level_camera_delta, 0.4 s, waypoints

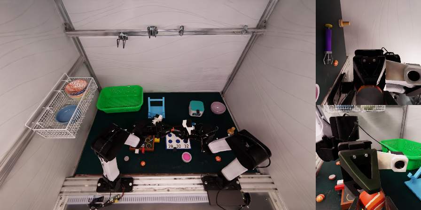R 95 694 390, -97 0 26, 26 1 97, 31. L 73 695 395, 100 0 9, 0 -100 0, 31. Camera 874, -1 76 65, 100 1 0

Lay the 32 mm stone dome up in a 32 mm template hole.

R500499499501500500496 L500500500500500500515
